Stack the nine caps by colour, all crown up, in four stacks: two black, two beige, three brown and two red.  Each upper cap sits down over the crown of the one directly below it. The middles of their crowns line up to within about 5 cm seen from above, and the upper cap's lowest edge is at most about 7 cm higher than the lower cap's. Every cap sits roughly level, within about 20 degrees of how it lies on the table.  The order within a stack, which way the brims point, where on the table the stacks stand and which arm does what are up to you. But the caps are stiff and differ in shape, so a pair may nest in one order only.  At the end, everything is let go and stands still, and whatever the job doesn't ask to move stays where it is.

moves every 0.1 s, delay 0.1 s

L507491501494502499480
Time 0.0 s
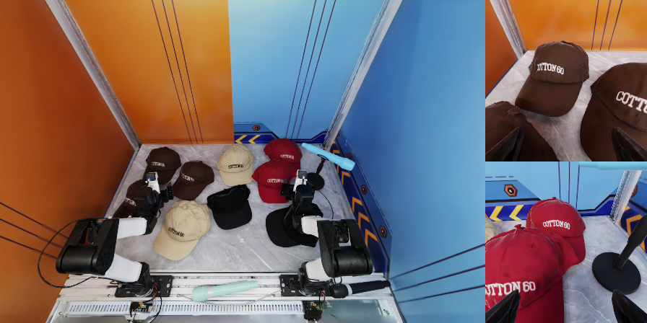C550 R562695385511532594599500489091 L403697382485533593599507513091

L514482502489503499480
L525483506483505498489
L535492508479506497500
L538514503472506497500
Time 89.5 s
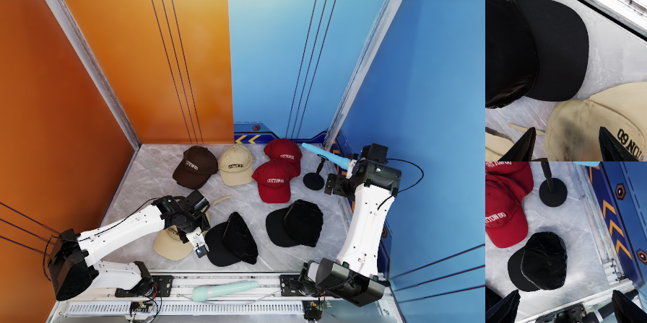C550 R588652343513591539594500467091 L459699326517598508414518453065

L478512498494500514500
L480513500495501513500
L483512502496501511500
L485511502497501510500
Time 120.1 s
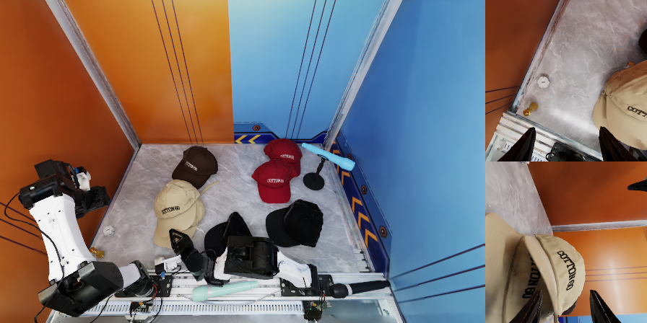C550 R432697324430498571506400503045 L374660335483591537590500543066

R503509503491499488521
R502507504485499483511
R501501506481500482500
R500503506479500481500
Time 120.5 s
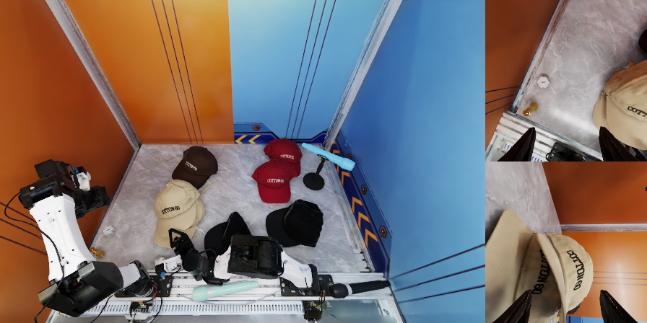C550 R431697323430512570495401511066 L374660335483591537590500543066

R502514508477500478500
R507528507476500474500
R510534505475500472500
R513531503475500472500
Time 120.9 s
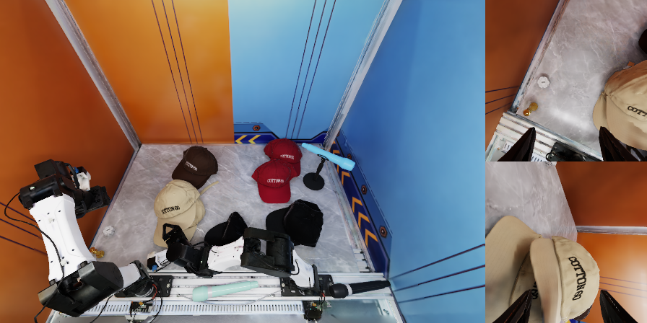C550 R427696326433531567482405526066 L374660335483591537590500543066

R515527501475500473500
R517526500476500474500
R519530499477501474500
R521535498480501476500
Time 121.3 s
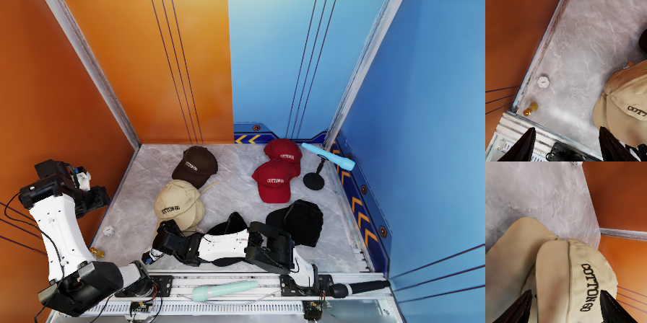C550 R424696327440556557465417544066 L374660335483591537590500543066

R523540497482501477500
R528538493486501481500
R529530490489501485500
R529517488491502489500
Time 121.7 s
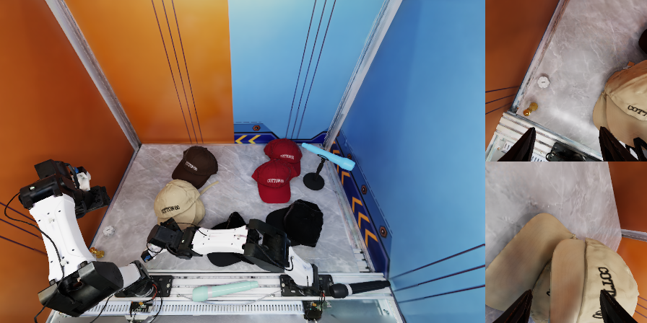C550 R426700327447568551456427551066 L374660335483591537590500543066

R528509487493502491500
R528492488494502492500
R527475487495501494500
R522473489496501496500
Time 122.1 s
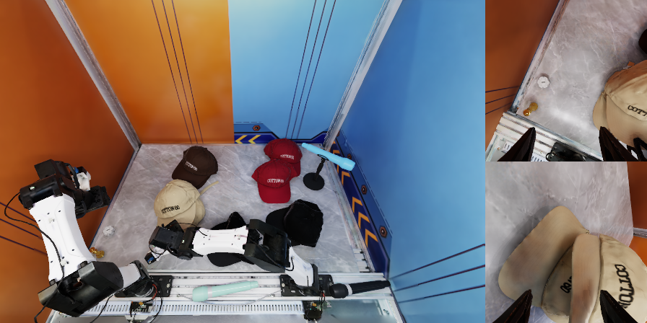C550 R431702325453573549451432554066 L374660335483591537590500543066

R517478492496501498500
R514489495496501498500
R514498495496501496500
R514499495496501496500
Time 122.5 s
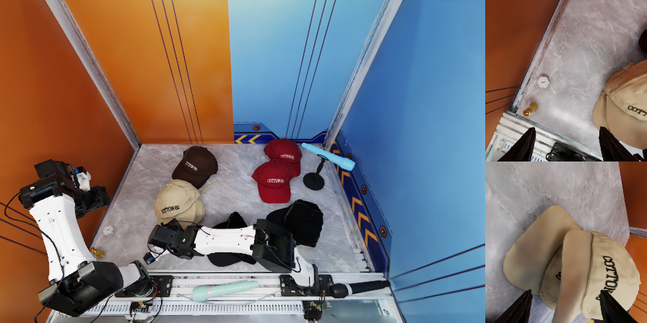C550 R432697324452573549452431554066 L374660335483591537590500543066

R513498495497501497500
R512497496497501497500
R512497496496501497500
R512497495496501497500
R512497495496501497500
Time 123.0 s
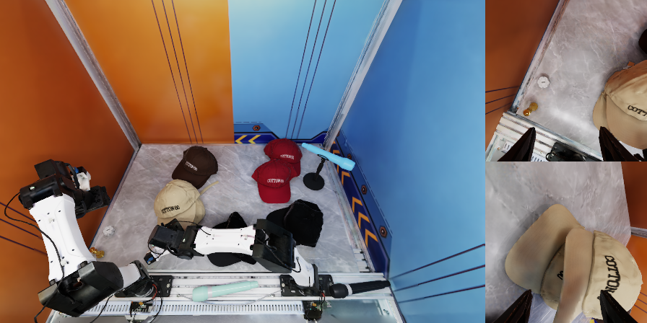C550 R432697324452573549451432555066 L374660335483591537590500543066

R511497496497501498500
R511496496497501498500
R511496496497501498500
R511496496497501498500
R511496496497501498500
R511496496497501498500
R510496496497501498500
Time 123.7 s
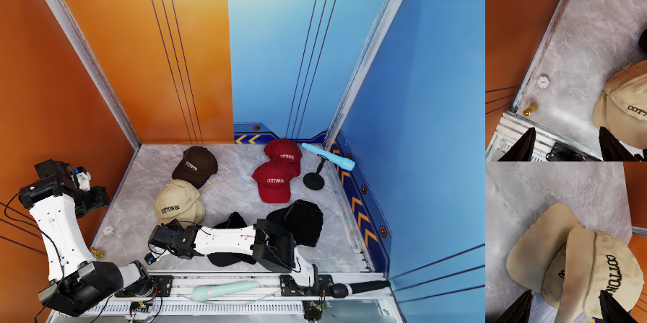C550 R433697324453574548451433555066 L374660335483591537590500543066

R508497496497501499500
R506500498
R504503498
R504504499
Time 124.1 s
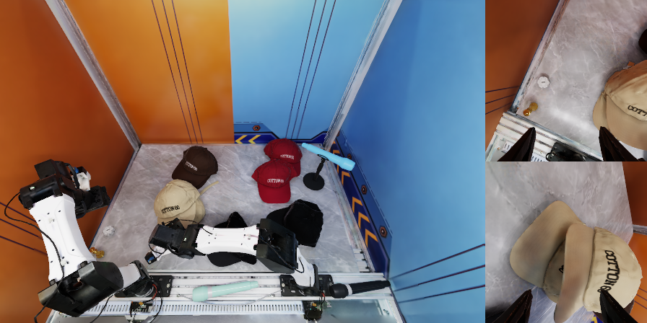C550 R434696323454575548452433557066 L374660335483591536590500543066

R504504499
R503503499
R503503499
R503503499
R506501497496503502474
R508499495492505505474
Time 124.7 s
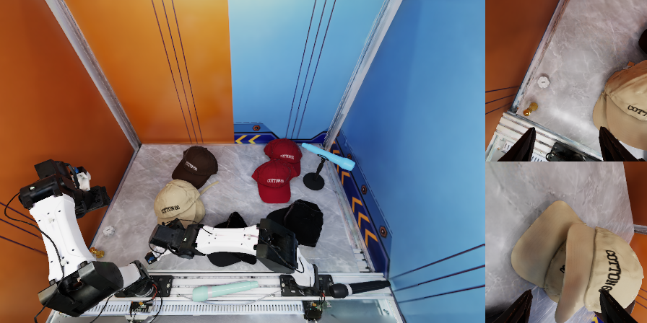C550 R434696323454575547452434558055 L374660335483591536590500543066

R510498494488509509486
R509498493485511512500
R506499495483513515500
R504501496482515517500
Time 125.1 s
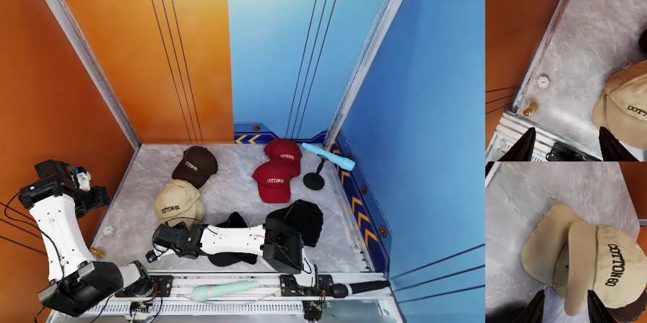C550 R437694320451576543462437567041 L374660335483591536590500543066

R501502497482515518500
R500501499481516518500
R499500501481516519500
R498499502481517519500
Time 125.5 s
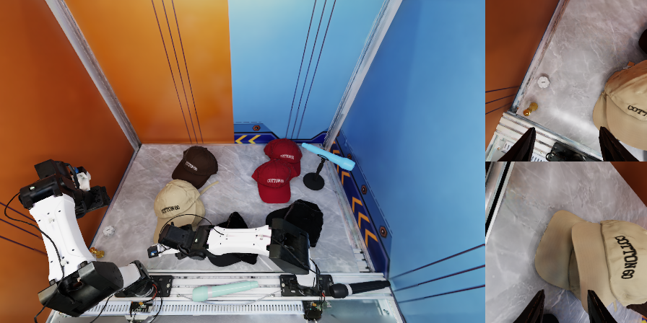C550 R439695318446575537481445582041 L374660335483591536590500543066

R497499502481516520500
R496498502481516520500
R496499502481516520500
R496498502481516520500
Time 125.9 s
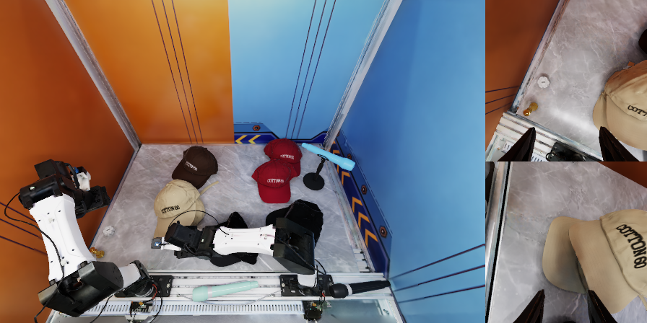C550 R439695317439572533502460591041 L374660335483591536590500543066

R495497503481516520500
R495497503481516520500
R495496504482517521500
R496496504482517521500
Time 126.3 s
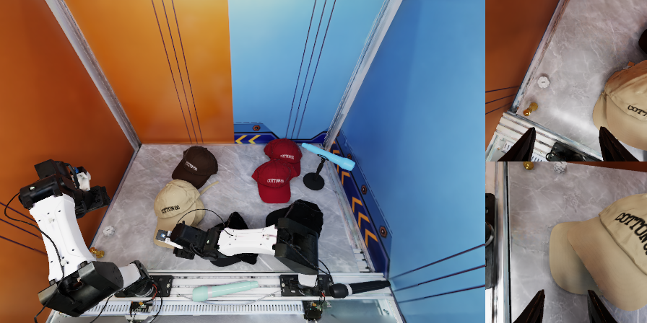C550 R439696316432567530524481595041 L374660335483591536590500543066

R496496504482517521500
R495494505482516521500
R495493505482516521500
R495493506482516522500
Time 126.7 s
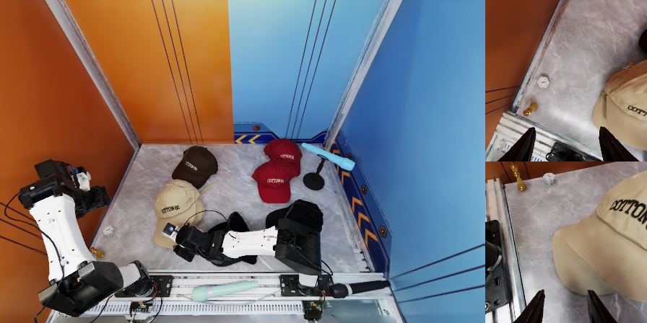C550 R439697315427561530540503592041 L374660335483591536590500543066

R496494506482516522500
R497494506482516522500
R497493507482517522500
R496492506482517522500
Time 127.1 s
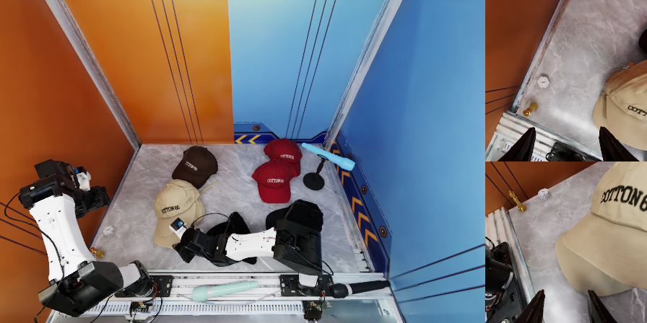C550 R439698315422554531551526582041 L374660335483591536590500543066

R497493507482517522500
R498495508483517521500
R499498507483517520500
R499500507483517520500
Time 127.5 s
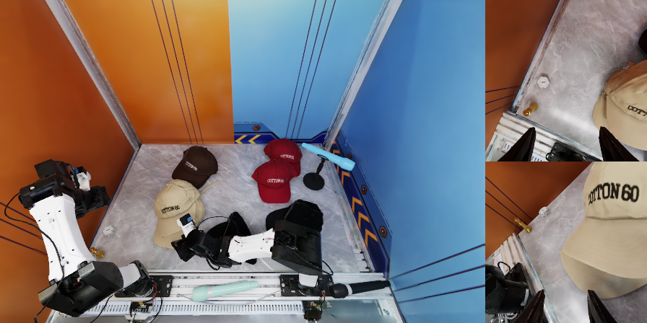C550 R438696316418546534555547569041 L374660335483591536590500543066

R499503507483517519500
R499507507482517518500
R499512508482517517500
R500514508482517517500
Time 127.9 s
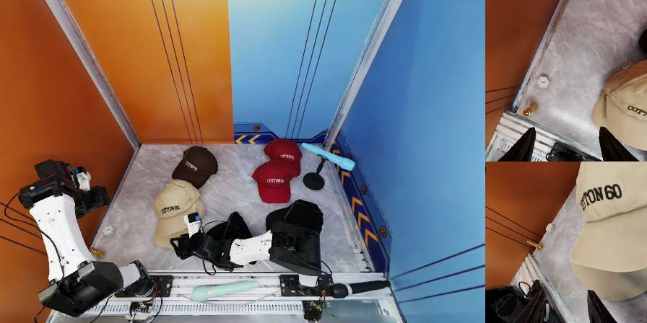C550 R437694317416536540552571547041 L374660335483591536590500543066

R501515509482517517500
R501514509482517517500
R501514510482517517500
R500515510482517517500
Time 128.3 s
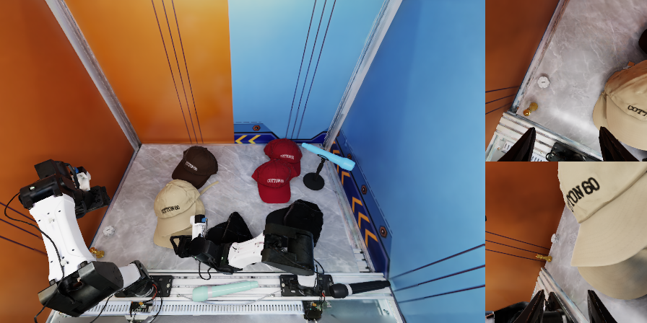C550 R436695318416530546545586526041 L374660335483591536590500543066

R500517511485515514500
R499517511488513511500
R498515511491511510500
R496512511492510509500
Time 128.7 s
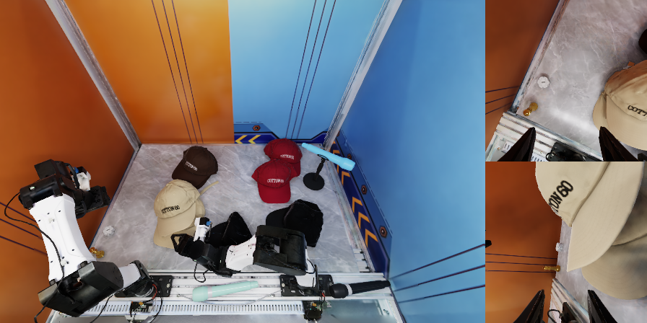C550 R436698320419528551536593508041 L374660335483591536590500543066

R495509509494508508500
R496506507497506505500
R498506505499504503500
R499507504500503501500
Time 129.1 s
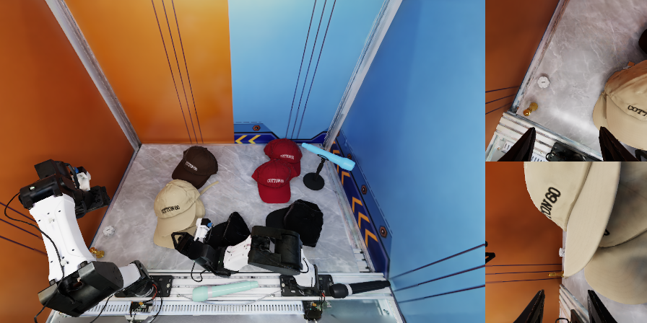C550 R435699321420526554531595501041 L374660335483591536590500543066

R499508504
R499509504
R499509504
R499509504
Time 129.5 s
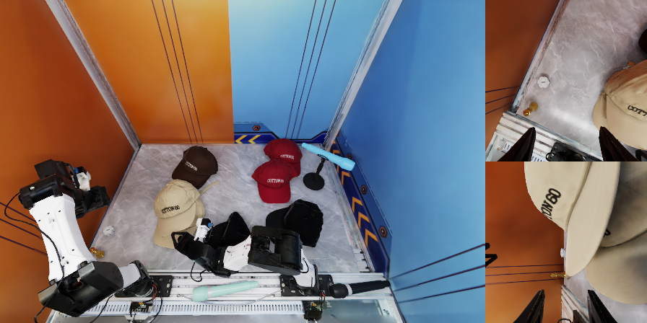C550 R435699321420525554530595500041 L374660335483591536590500543066

R499509504
R499509504
R500508503
R500504502
hold
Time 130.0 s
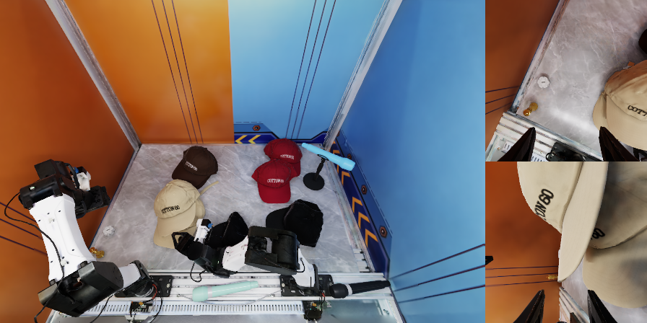C550 R435701322421526555531595500041 L374660335483591536590500543066

hold
hold
hold
hold
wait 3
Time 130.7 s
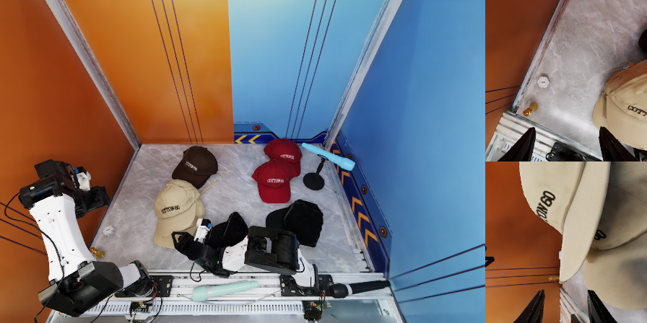C550 R435700322421525556530595500041 L374660335483591536590500543066

R495500500500501502500
R489498500499502505500
R485497502498502506500
R485497505498501506500
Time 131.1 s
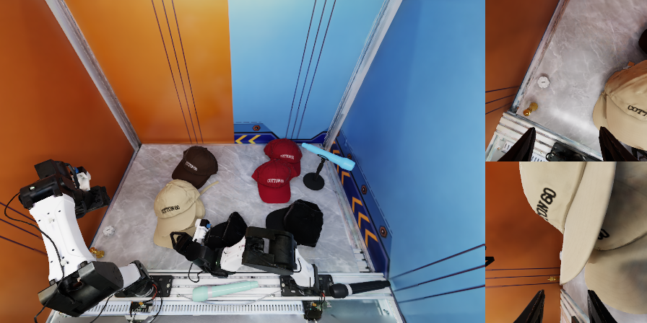C550 R433701322421524556529596501041 L374660335483591536590500543066

R487498508498501505500
R488501511498501503500
R488503512498501502500
R488503513
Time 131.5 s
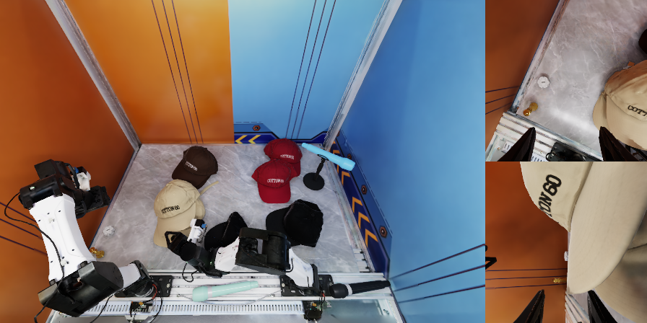C550 R427700323420520557525597501041 L374660335483591536590500543066

R493504511497500501460
R497505508497500500460
R501506505497499499482
R500504503498499499495
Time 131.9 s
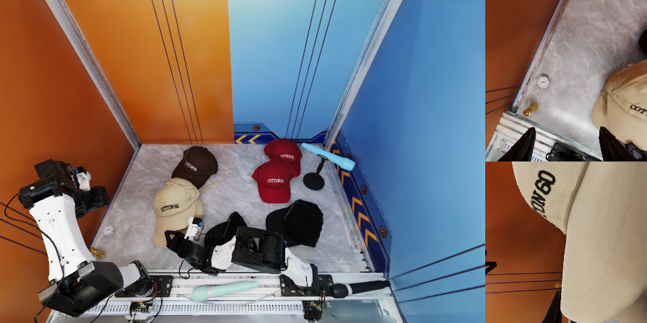C550 R425701325420520557524597500006 L374660335483591536590500543066

R500501503
R501500504
R501494504
R501489504
R500486504499501502496
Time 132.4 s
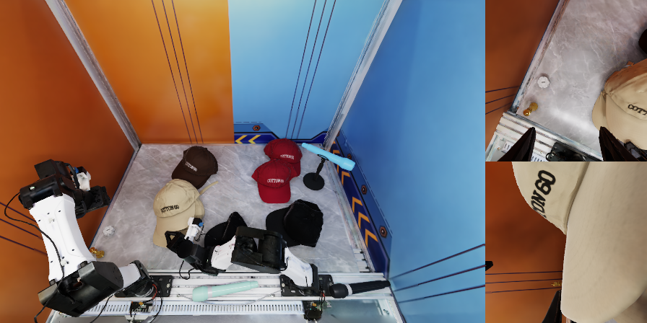C550 R425702325420521557525597500006 L374660335483591536590500543066

R499483504499502503496
R498482504499505505496
R497481503500508508496
R495481503501512512496
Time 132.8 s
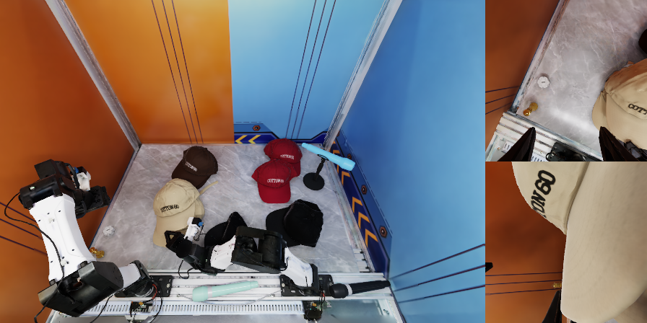C550 R424700326422520559524597499005 L374660335483591536590500543066

R493485501501515514496
R493489500501517515496
R496488502501517516496
R499486505501516515496
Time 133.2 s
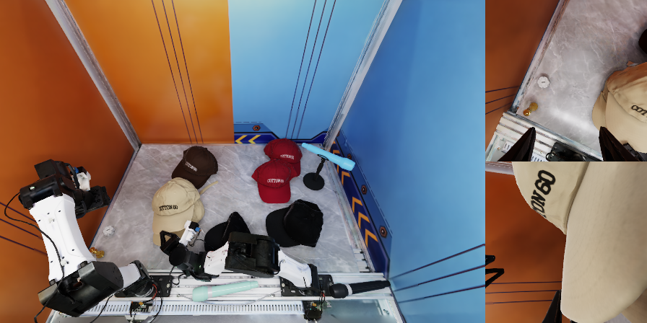C550 R420698324428510569513599499005 L374660335483591536590500543066

R499484505502516515496
R499485505502516515496
R498487503502515514496
R501491502501510510496
